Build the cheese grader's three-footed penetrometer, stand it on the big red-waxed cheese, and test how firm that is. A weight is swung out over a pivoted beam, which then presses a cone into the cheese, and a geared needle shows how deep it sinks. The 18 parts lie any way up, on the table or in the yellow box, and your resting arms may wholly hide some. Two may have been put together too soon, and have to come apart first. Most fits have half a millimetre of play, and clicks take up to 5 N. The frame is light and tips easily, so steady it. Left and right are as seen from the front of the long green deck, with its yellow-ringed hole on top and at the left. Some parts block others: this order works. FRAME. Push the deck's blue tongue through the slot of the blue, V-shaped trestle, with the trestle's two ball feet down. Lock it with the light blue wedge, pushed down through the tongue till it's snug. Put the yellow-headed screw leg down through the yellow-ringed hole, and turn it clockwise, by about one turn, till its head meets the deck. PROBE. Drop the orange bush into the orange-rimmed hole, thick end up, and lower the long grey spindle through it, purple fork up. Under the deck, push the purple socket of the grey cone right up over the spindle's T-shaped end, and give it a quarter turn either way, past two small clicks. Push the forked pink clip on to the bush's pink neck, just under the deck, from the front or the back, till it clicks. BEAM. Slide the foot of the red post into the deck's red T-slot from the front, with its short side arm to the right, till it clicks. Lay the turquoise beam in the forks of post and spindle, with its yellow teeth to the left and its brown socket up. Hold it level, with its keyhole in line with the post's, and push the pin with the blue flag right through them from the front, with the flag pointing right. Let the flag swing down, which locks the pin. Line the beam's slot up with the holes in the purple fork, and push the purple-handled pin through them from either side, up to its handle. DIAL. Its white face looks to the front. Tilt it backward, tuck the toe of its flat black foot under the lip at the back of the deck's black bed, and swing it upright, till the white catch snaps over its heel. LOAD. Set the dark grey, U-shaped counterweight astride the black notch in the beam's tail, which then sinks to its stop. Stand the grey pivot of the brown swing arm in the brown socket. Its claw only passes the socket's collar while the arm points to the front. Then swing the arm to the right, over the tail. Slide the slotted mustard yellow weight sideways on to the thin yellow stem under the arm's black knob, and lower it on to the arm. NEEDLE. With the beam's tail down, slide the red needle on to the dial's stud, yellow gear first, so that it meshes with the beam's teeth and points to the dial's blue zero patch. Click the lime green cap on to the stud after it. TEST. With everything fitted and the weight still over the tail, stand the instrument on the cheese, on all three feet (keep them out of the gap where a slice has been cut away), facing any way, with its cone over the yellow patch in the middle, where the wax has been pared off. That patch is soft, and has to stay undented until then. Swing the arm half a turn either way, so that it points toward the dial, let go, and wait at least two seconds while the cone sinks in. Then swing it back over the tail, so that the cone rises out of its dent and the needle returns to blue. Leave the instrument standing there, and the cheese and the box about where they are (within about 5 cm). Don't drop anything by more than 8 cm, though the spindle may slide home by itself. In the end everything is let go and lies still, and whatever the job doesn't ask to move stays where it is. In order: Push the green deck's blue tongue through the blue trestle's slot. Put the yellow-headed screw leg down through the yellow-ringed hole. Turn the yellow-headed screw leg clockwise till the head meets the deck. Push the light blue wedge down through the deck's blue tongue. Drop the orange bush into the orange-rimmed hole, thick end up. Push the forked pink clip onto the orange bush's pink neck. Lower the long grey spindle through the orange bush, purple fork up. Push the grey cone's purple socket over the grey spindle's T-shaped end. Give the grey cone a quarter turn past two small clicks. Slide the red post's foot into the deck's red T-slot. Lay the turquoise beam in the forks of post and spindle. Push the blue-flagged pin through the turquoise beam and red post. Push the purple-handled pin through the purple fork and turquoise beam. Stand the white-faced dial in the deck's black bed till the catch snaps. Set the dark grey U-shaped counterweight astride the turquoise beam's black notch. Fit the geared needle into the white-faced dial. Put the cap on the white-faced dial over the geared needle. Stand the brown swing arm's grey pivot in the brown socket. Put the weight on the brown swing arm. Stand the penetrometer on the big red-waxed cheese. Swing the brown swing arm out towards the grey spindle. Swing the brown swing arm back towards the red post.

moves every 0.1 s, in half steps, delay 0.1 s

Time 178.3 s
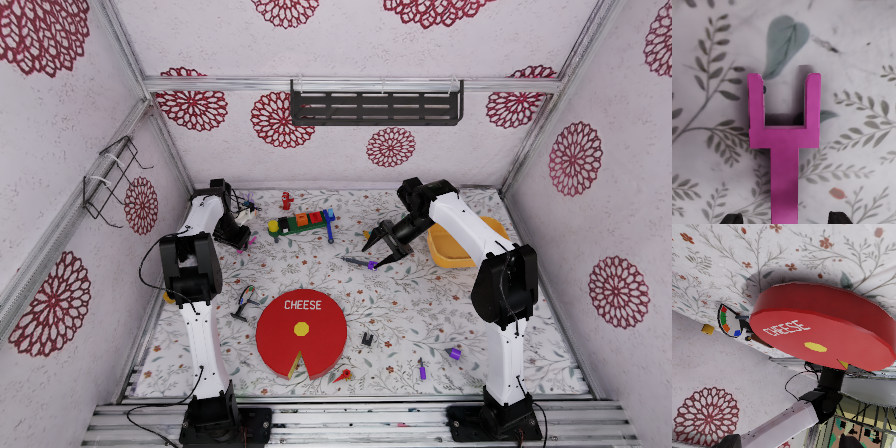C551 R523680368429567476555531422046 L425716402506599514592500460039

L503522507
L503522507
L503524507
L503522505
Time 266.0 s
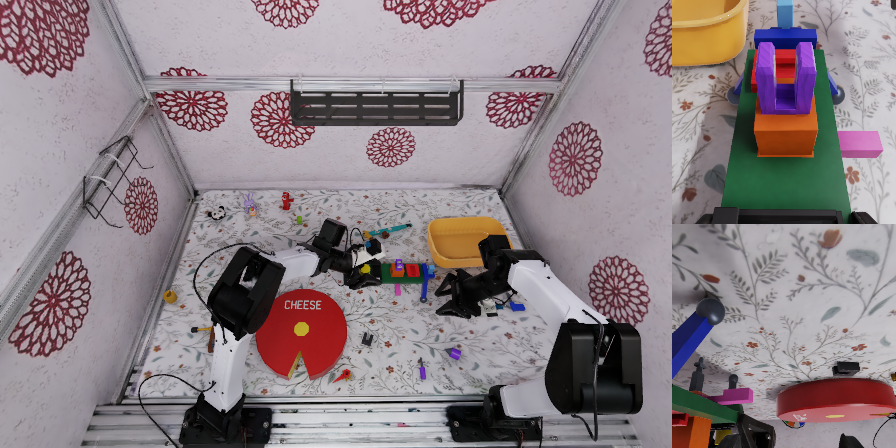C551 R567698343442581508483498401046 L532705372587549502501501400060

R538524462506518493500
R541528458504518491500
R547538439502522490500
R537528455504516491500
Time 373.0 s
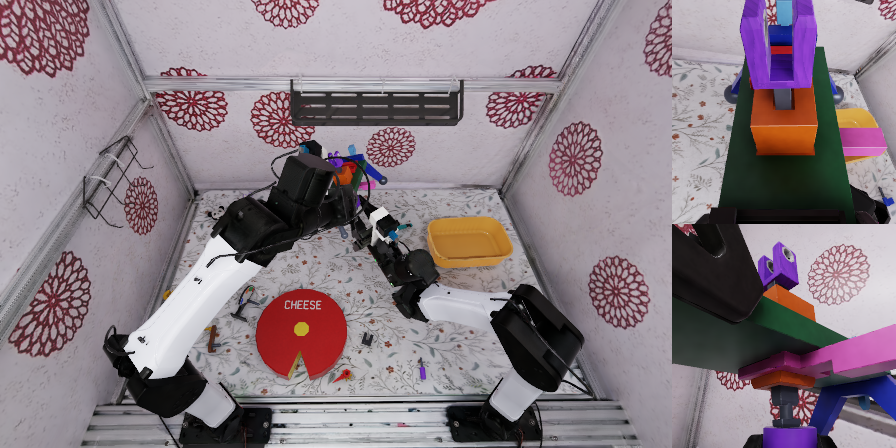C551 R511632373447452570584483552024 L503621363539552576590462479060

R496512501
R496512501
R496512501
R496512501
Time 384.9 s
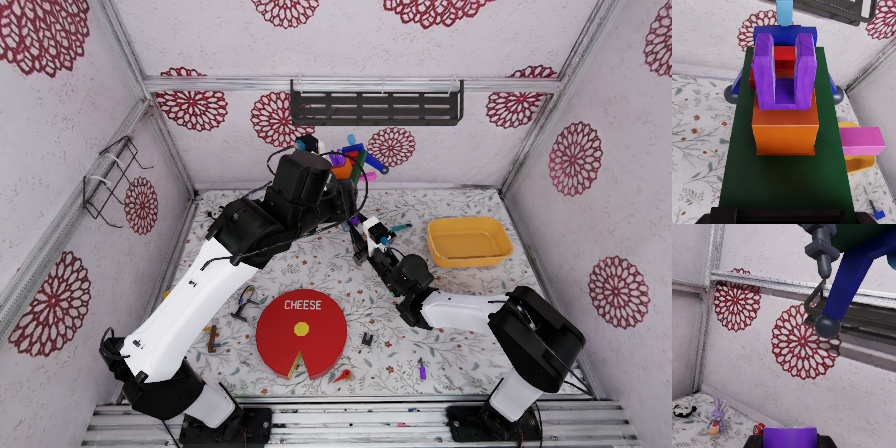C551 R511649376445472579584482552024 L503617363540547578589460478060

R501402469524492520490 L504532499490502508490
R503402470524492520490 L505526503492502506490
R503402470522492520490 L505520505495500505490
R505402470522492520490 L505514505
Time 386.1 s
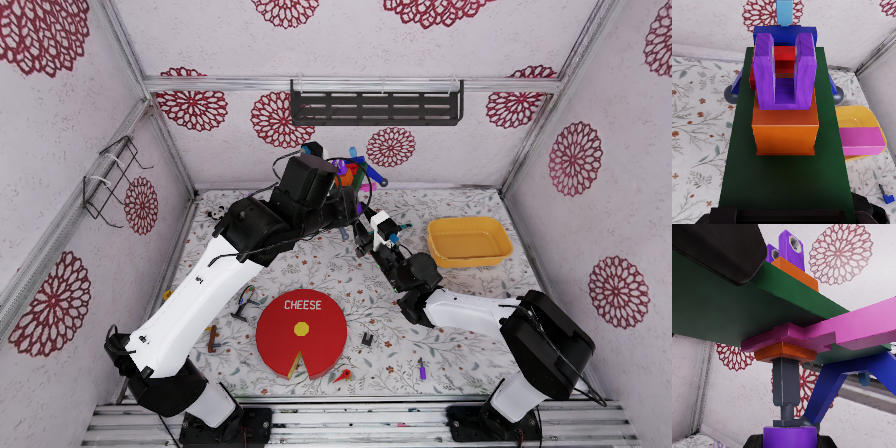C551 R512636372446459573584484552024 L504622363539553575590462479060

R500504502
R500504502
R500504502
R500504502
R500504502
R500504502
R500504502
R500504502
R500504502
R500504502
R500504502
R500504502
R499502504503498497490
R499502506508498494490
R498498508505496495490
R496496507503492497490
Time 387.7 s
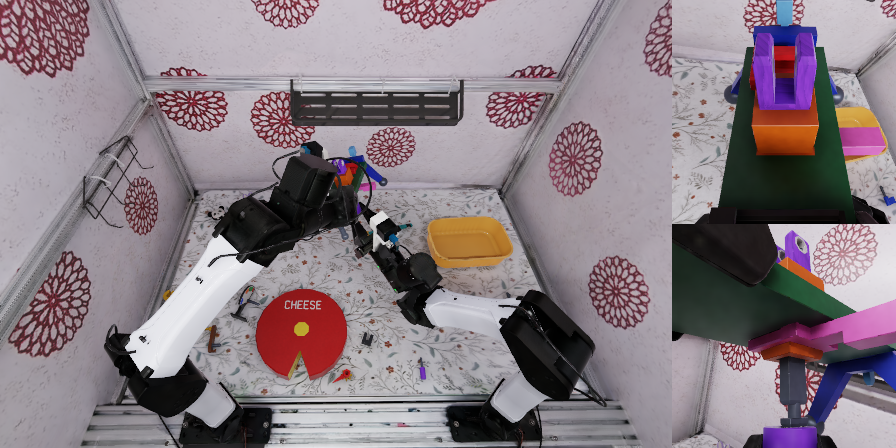C551 R511636372445459572583483554024 L503622363539553576590462480060

R498496510505502497490
R498496508505510495490
R498498508503504497490
R500498510499496498490
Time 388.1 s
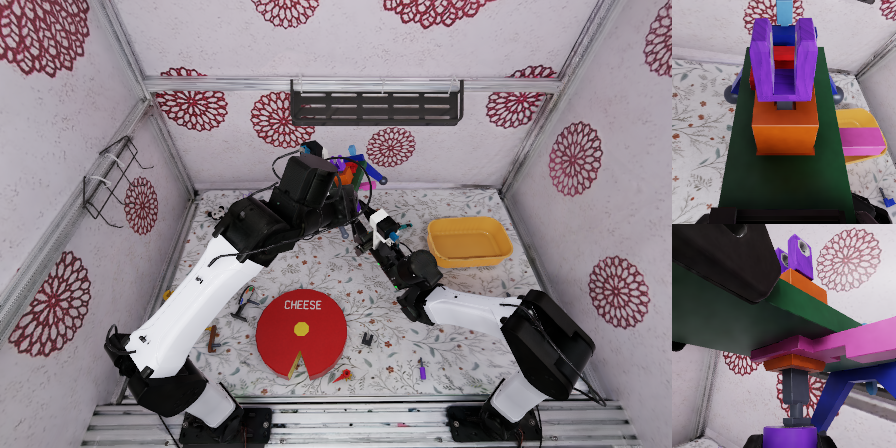C551 R511634372444458571582482554024 L503621363539552576590462480060

R498500510501502496490
R497500505503510495490
R501500506503508497490
R502504509500504498490
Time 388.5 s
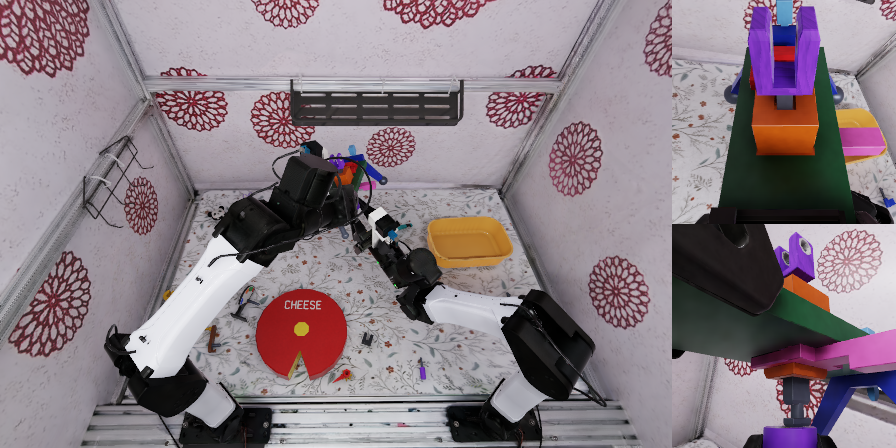C551 R510633372444458571582481554024 L503621363539552576590462480060

R501504506
R501504506
R501504506
R501504506
R501504506
R501504504
R501506504
R499506504
R500504502
hold
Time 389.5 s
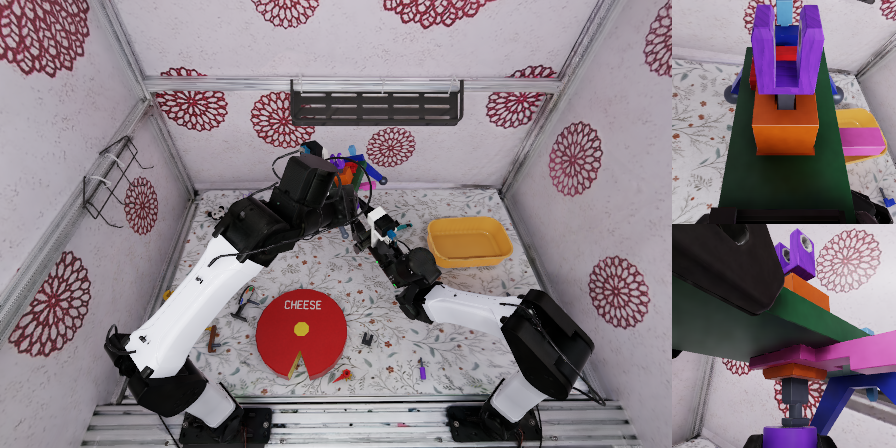C551 R510633373444458571582481553024 L503621363539552576590462480060

hold
R503502503498496500490
R505500503498492501490
R505500503500500500490
R506500501502508499490
R502500499500506498490
R504500501500500500490
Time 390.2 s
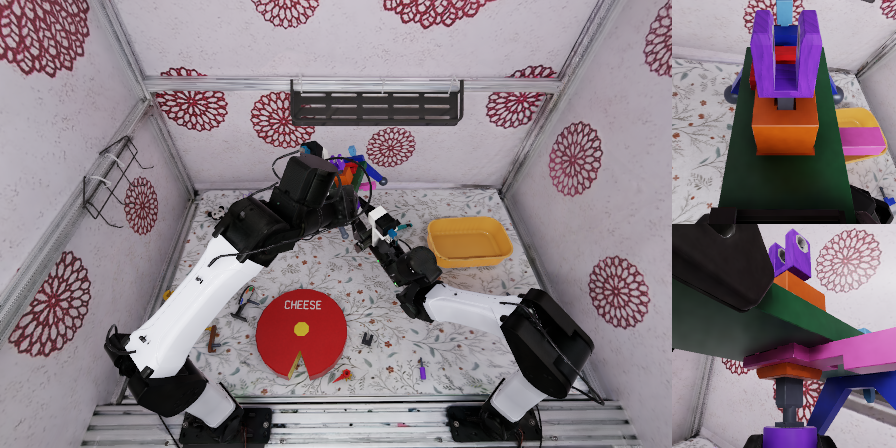C551 R511633373444458571582480553023 L503621363539552576590462480060

hold
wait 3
R503500497495494503490
R503500497495488505490
R503500497495490503490
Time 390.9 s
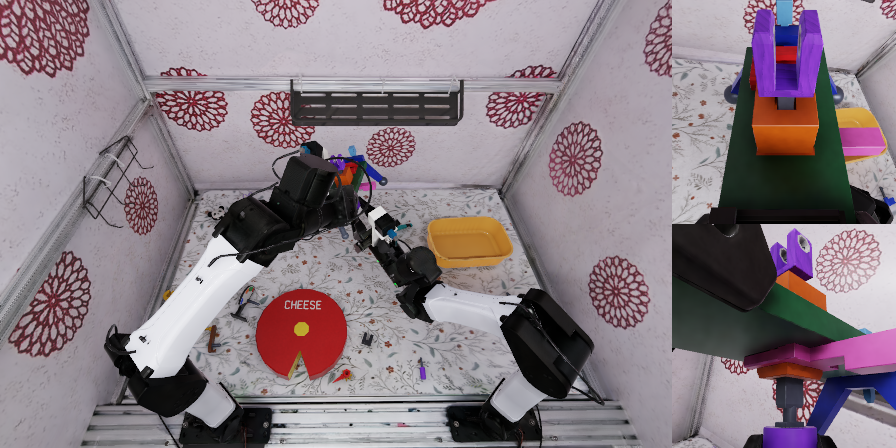C551 R510634373443458571582480554024 L503621363539552576590462480060

R503500495496492501490
R503500495500506498490
R503500495505518495490
R503500495505518495490
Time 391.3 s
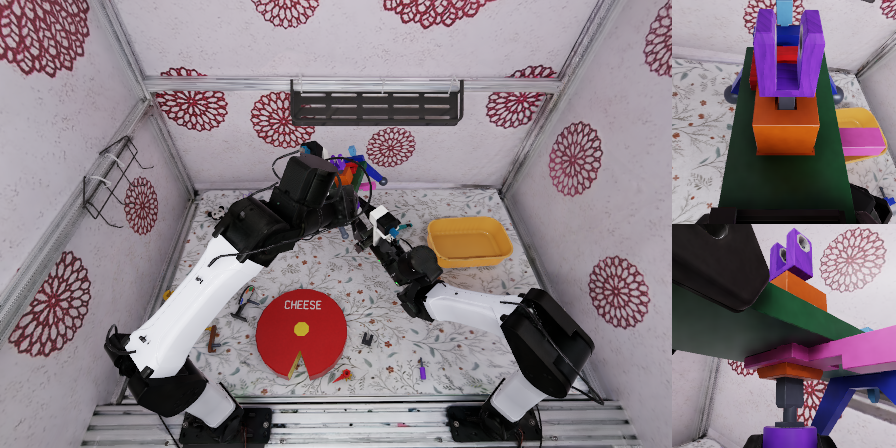C551 R510634373442458570581481555023 L503621363539552576590462480060

R505500497505516497490
R506500499502504500490
R504500499498494501490
R504500499498494501490
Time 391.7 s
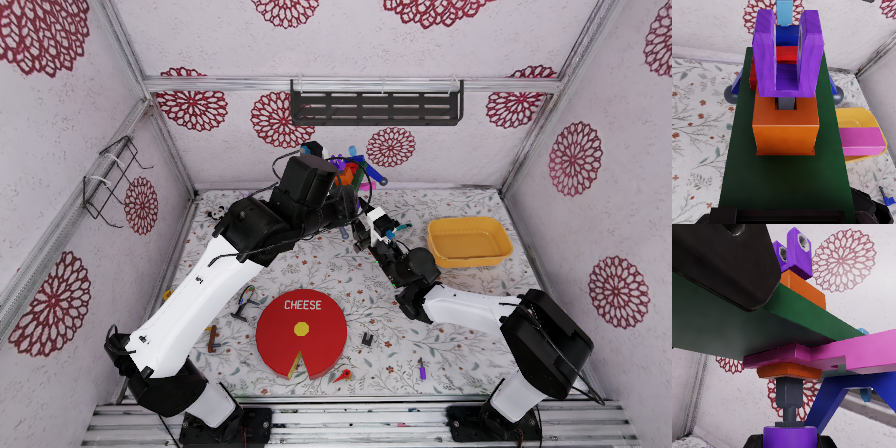C551 R511634373445458573584479551024 L503621363539553576590462480060

R501500496
R503500497
R503500497
R503500497
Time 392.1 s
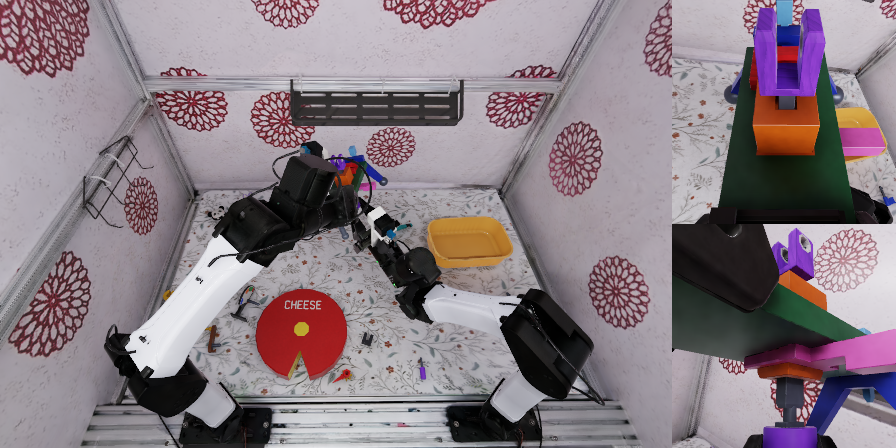C551 R510634373445458572583480552024 L503621363539553576590462480060

R503500497
R503500497
R503500497
R503500497
R503500497
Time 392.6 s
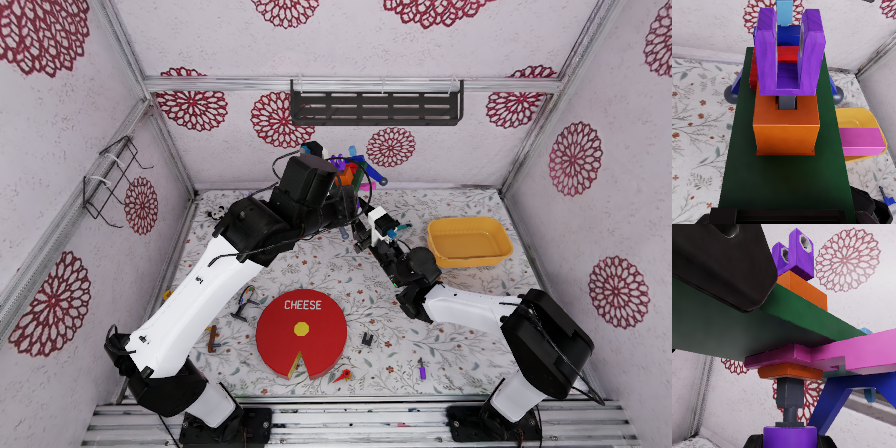C551 R510634373444458572582480553024 L503621363539553576590462480060

hold
hold
hold
hold
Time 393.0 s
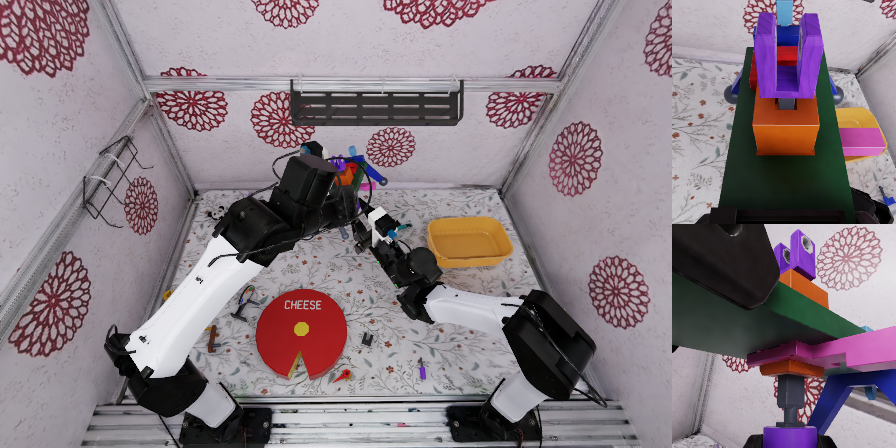C551 R511634373443459572582480553024 L503621363539553576590462480060

R502496500500498502490
R504494501499494504490
R504494501502502500490
R504494499504510499490
R500496498504506499490
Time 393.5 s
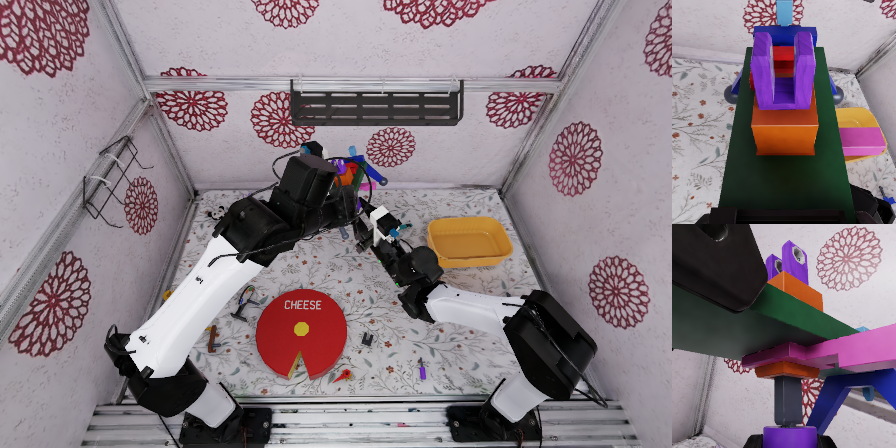C551 R511634373443459571582481554023 L503621363539553576590462480060

R502496500502502500490
R502496500
hold
R499496498
R499496498
R499496498
hold
hold
R502496500
R502496500
R502496500
R502496500
R502496500
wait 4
R500496502
R498494501500498502490
R498494501
R498494501500500500490
R498494501
R498494501
R498494501
R498494501
R498494501
R498494501
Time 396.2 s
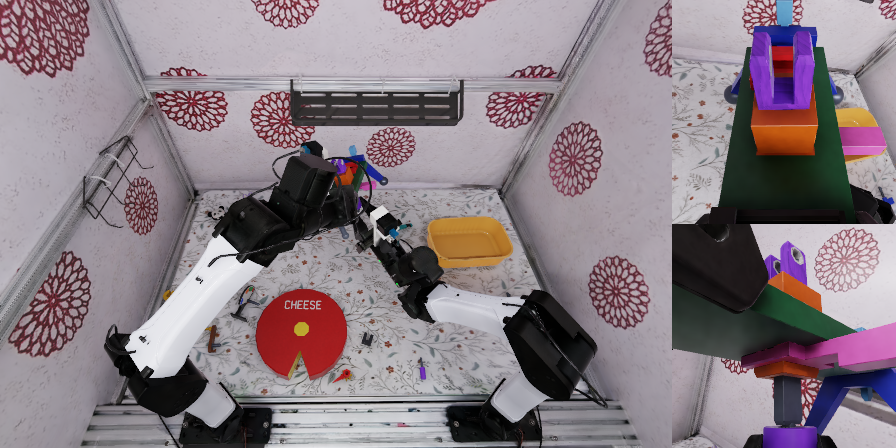C551 R511633373444458571582480553024 L504621363539552576590462479060

R498496500
hold
hold
hold
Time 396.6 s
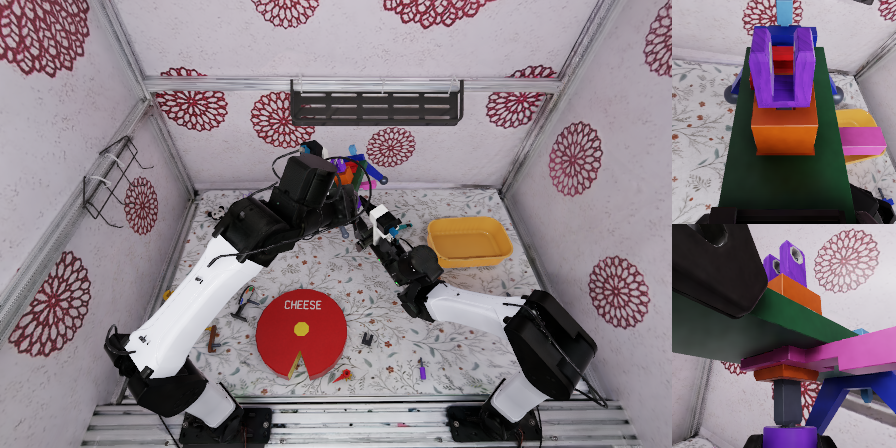C551 R511633374444458571582480553024 L504621363539552576590462479060

R498500500498492501490
R498500500495484503490
R498500500493476504490
R497500497493470504490
R497502497488466506490
R497502497486462507490
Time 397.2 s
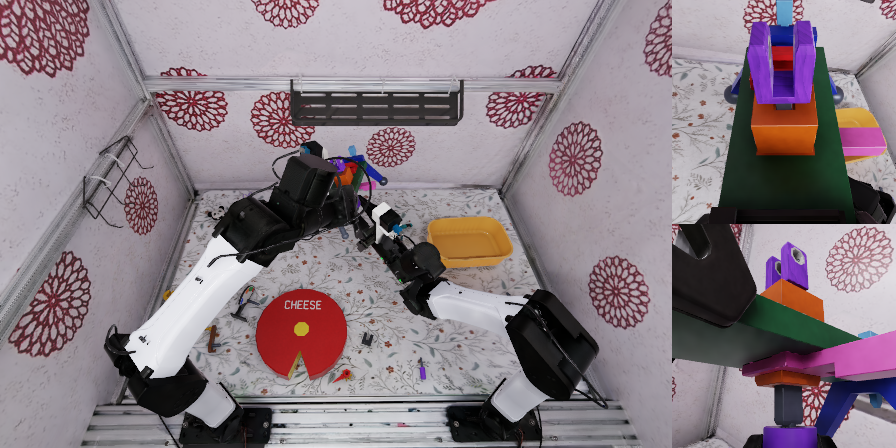C551 R511632373438459567578483561024 L503621363539552576590462480060

R497502495484458509490
R497502495484456509490
R499502496483456510490
R497502495483456510490
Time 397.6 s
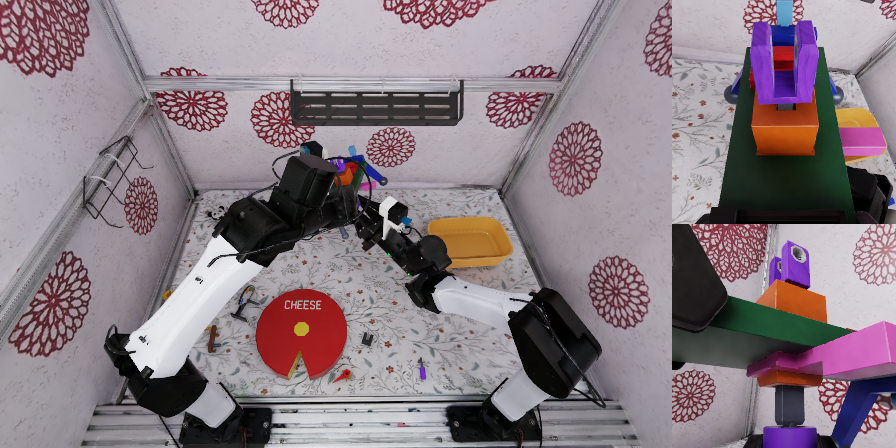C551 R510632373429461558566489574024 L503621363539552576590462480060

R497504497484456509490
R495506497484456509490
R497508497484458509490
R497510497484460509490
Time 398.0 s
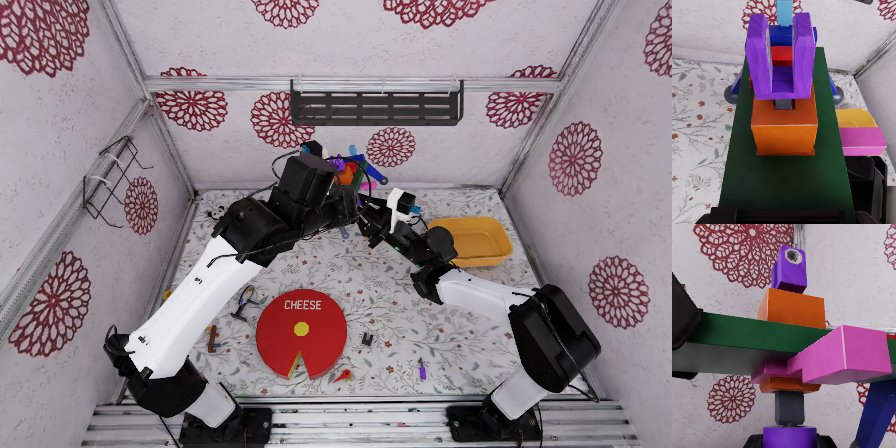C551 R510631373420462547551498586024 L503621363539552576590462479060

R497512497486462509490
R499512498486462509490
R499514498486462507490
R499516496486462507490
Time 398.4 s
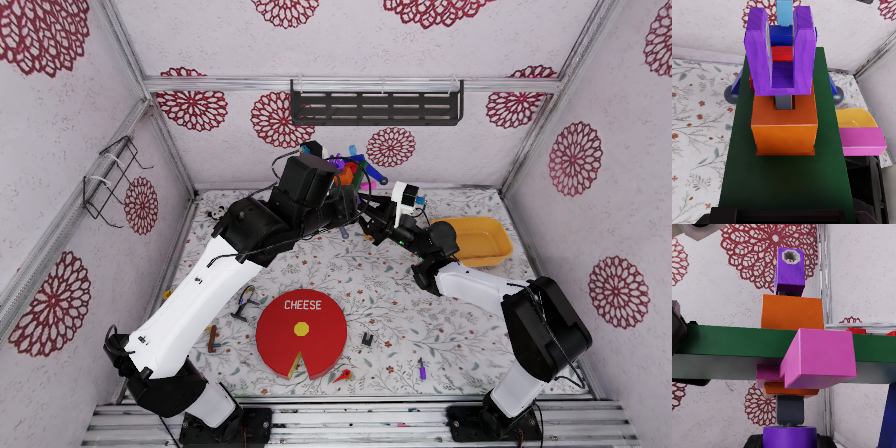C551 R510631373415461535536505593024 L503621363539552576590462479060

R500516498489472504490
R500516498491480502490
R500516498494488501490
R502514500496492499490
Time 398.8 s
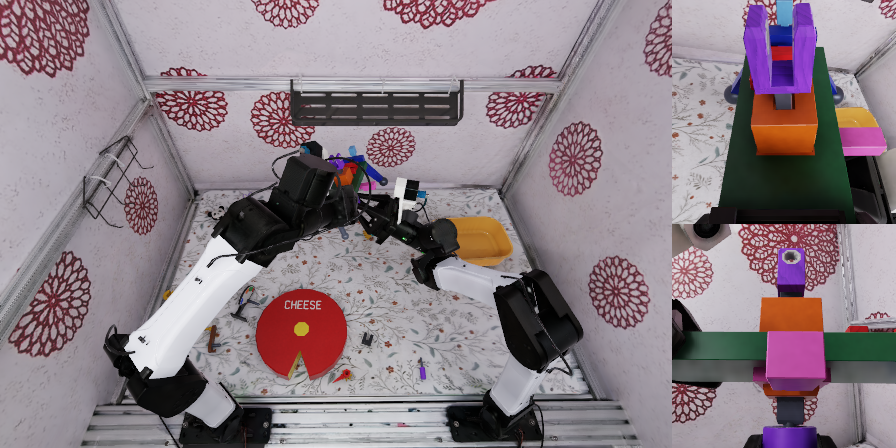C551 R510631372413460527525510596024 L503621363539552576590462479060

R502514500
R501514502
R501514502
R499512504
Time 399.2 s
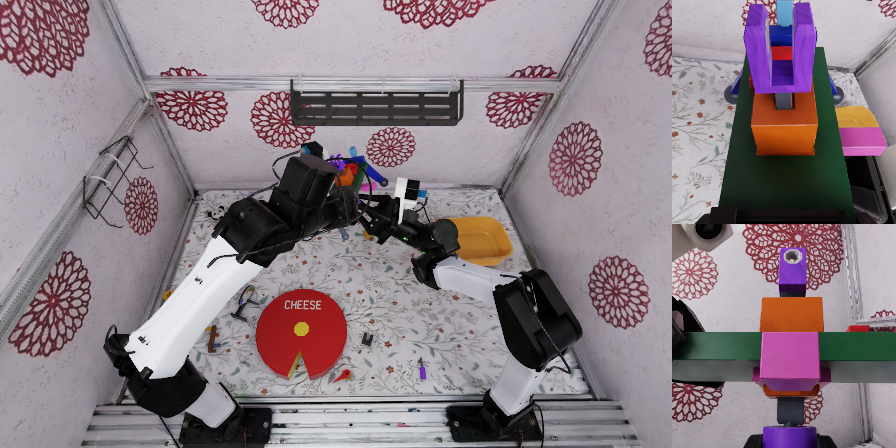C551 R510631372412460525523511597024 L504621362539553575590462479060

R501512504 L499498504
R501510504 L501496504
R501510506 L501496504
R499508506 L499498504
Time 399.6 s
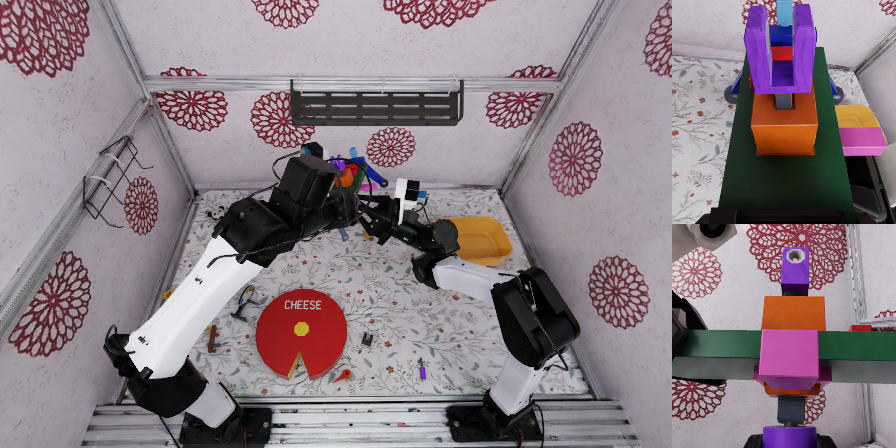C551 R510632372412460524521510597024 L504622362539553575590462479060

R499508504 L501498504
R499508504 L501498504
R499506504 L501498504
R499506504 L501498504
R499506504 L501498504
R499506504 L501496504
R499506504 L501498502
R500506502
R500504502
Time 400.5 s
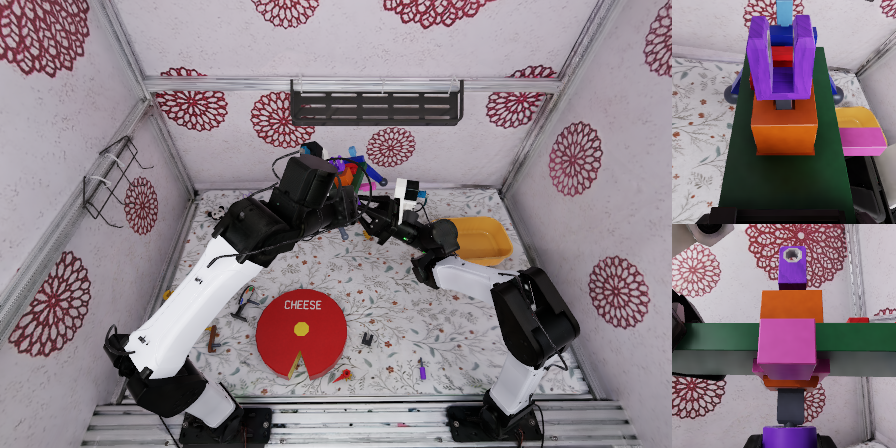C551 R510632372411460524521511597024 L503621362539553576590462480060

hold
hold
hold
hold
R500506500500500500515
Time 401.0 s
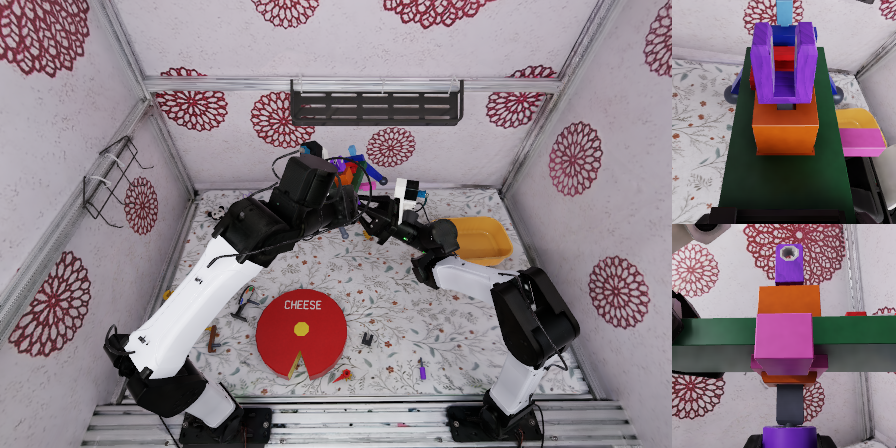C551 R510632372412460525522511597023 L503621363539552576590462480060

R500506500500500502515
R500506500500500502512
hold
R501498496506512499500
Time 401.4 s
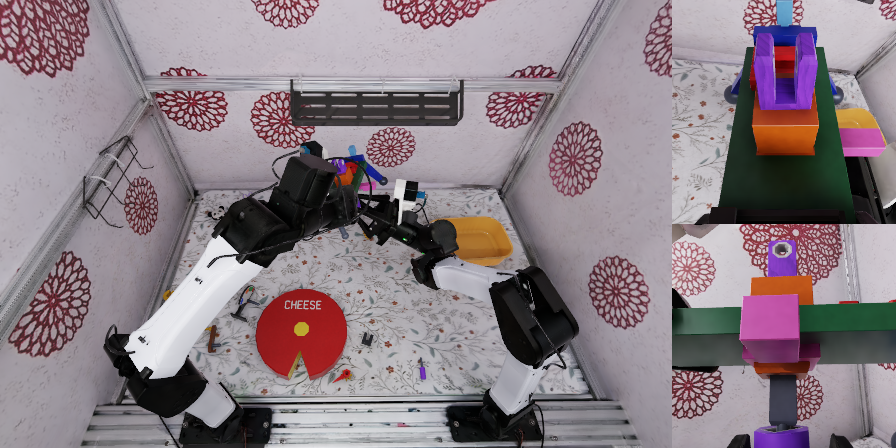C551 R510634373412461526523513597037 L503621363539552576590462480060

R501494494511522496500
R501492494516532493500
R502482492520538492500
R502476490522540493500
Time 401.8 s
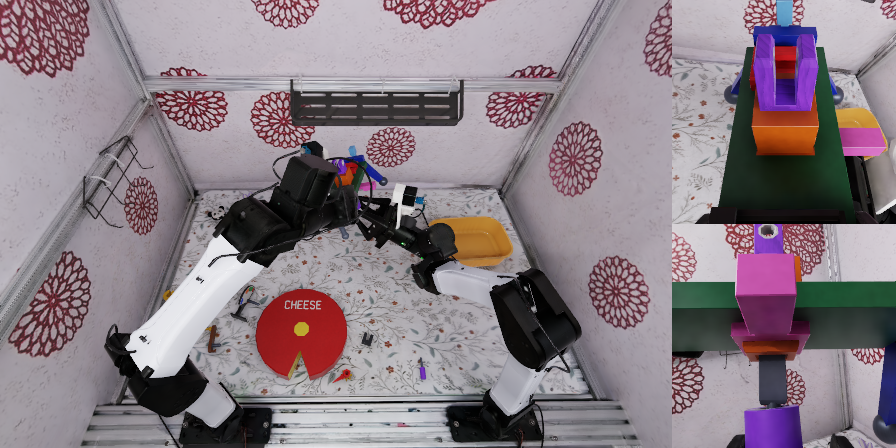C551 R511636374414463534533510594038 L504621363539552576590462480060

R502478492522542493500
R502478492523542491500
R503478495523542491500
R504476493523542491500
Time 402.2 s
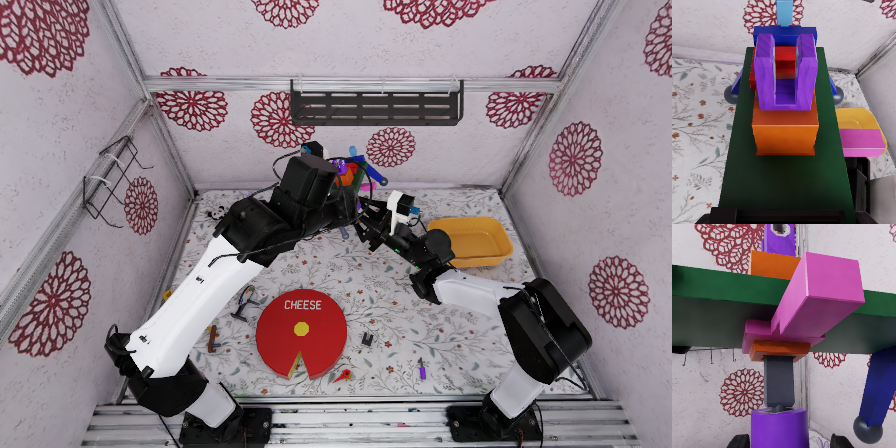C551 R510637374420463548551502586038 L504621363539553576590462480060

R506476493522542493500
R506476491522542493500
R508474492522542493500
R509472490525542491500
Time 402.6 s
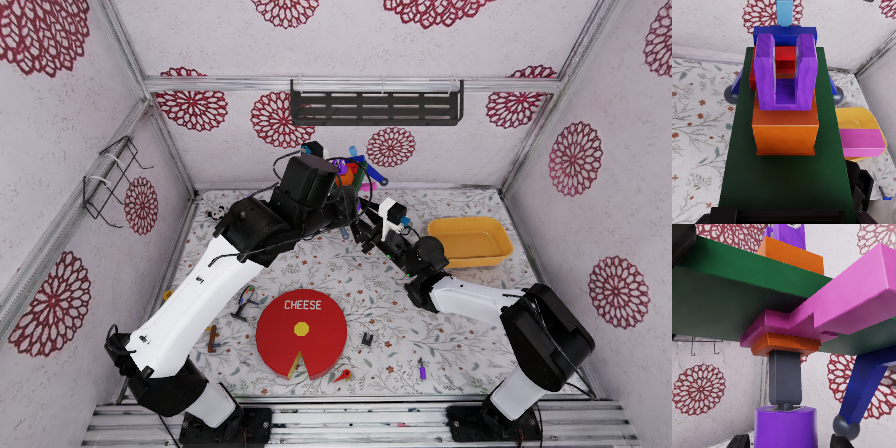C551 R510637375429463560567492574038 L504622363539553576590462479060

R511468490524542493500
R511468488519530496500
R511466486516520500500
R511466486514510503500
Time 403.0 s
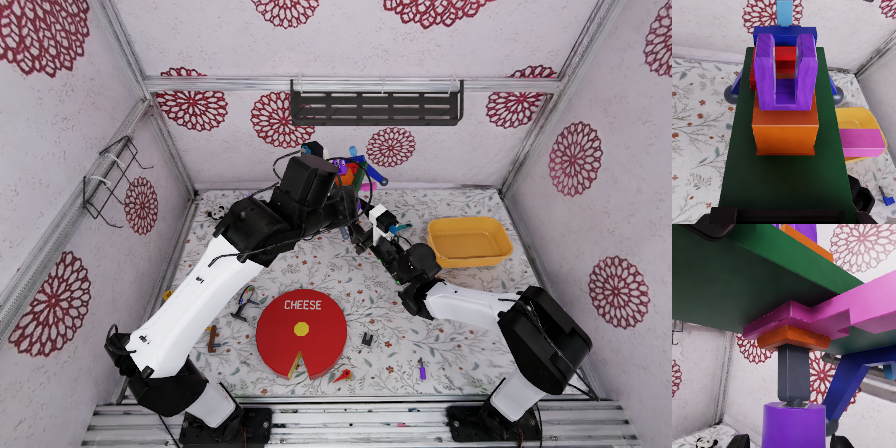C551 R510638375439463570578484560038 L504622363539553576590462479060

R506466483512502503500
R503466480511498505500
R501466478511496505500
R501466480511496507500
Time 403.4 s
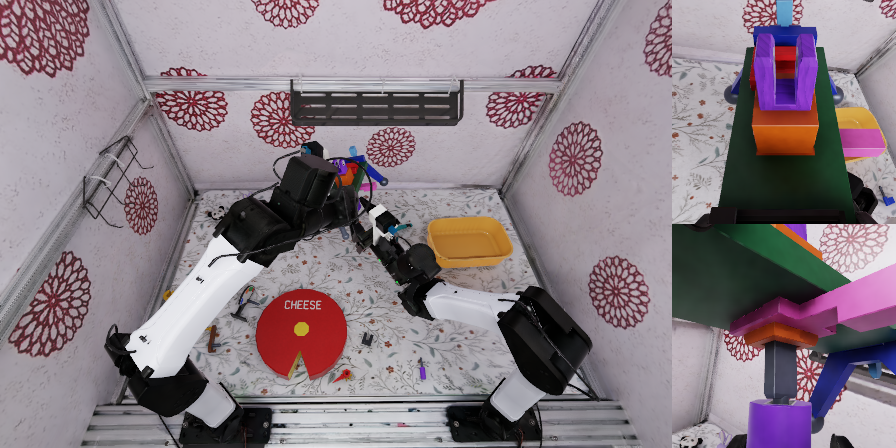C551 R511638376441463572581482556038 L504622363539553576590462479060

R500472482509496504500
R500482490505498503500
R497494495
R496502499
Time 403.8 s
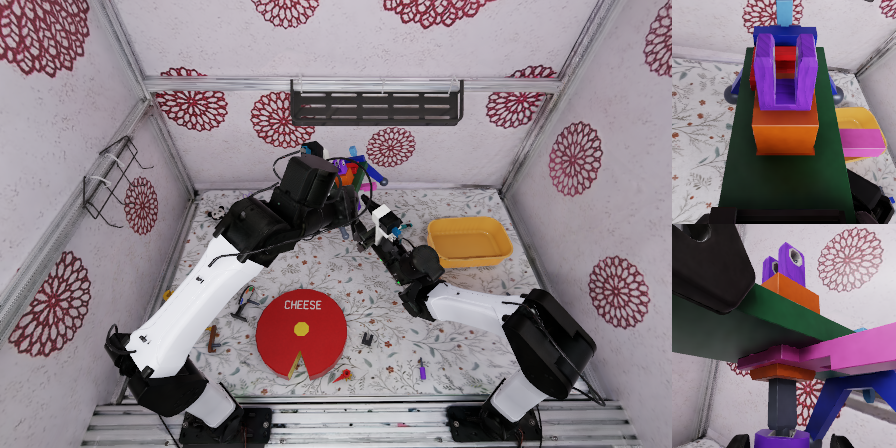C551 R511633374442458570581482556038 L504622363539553576590462479060

R496504501
R498504501
R498504501
R498504501
R498504501
R500504502
R500504502
R500504502
R500504502
R500504502
R500504502
R500504502
R500504502
R500504502
R500506502499500498474
R500508500499498498474
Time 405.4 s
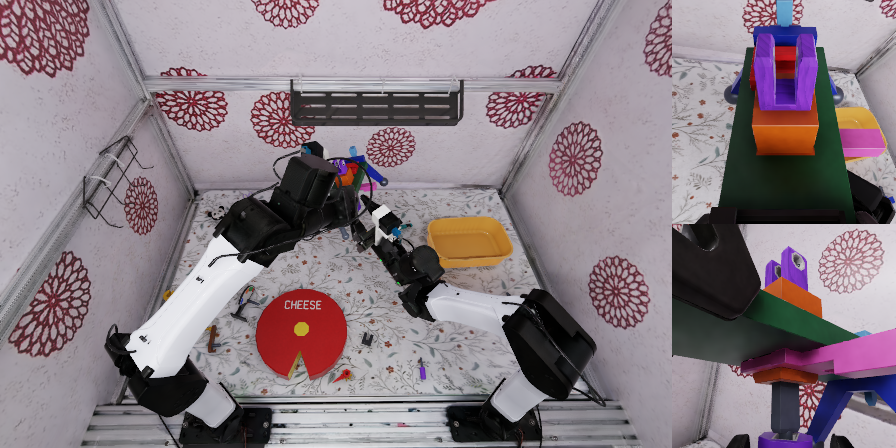C551 R511633373442458570581482556032 L504622363539553576590462479060

R500508500499498498486
R502506500498500500488
R502506500498500500488
R502506500498500500488
R502506500
R502504500
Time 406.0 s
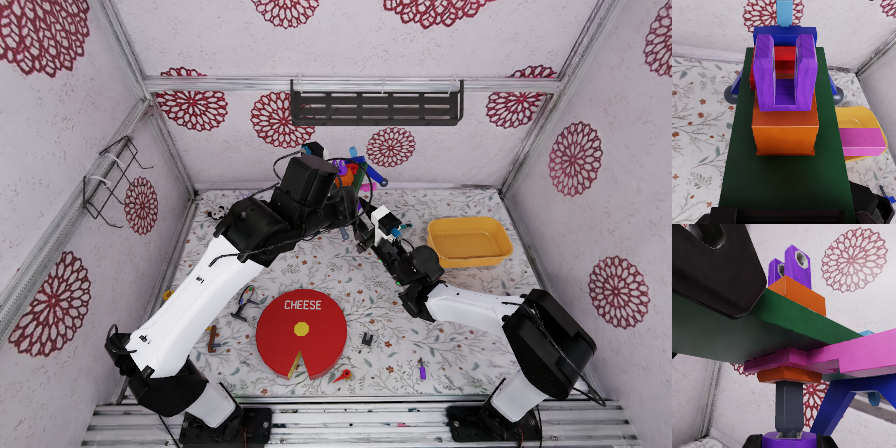C551 R511634373441458569580481557024 L504622363539553575590462480060

L500496502
L500494502
L500494502
R500502500495490503490 L500494502
R500502500490478506490 L500494502
